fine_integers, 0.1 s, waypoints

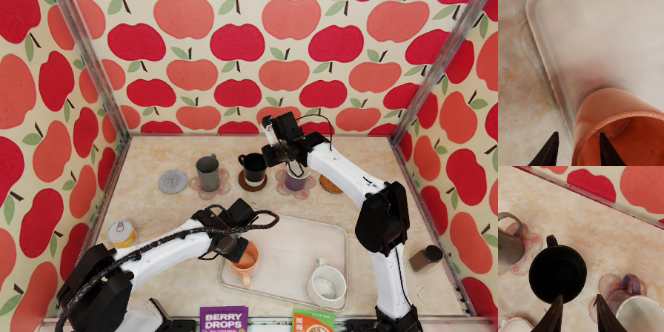R 496 -6 169, 57 29 -77, 46 -89 1, 35. L 209 112 80, 24 -13 -96, -49 -87 0, 39. Camera -129 82 879, 63 -2 -78, -1 -100 2
49593,-589,16881,-27412,-6665,-9873,3486,20864,11166,7981,29453,-7654,4163,3890

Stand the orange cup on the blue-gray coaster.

49598,-618,16937,-27391,-6701,-9763,3472,20808,11322,7427,29387,-7665,4095,3962
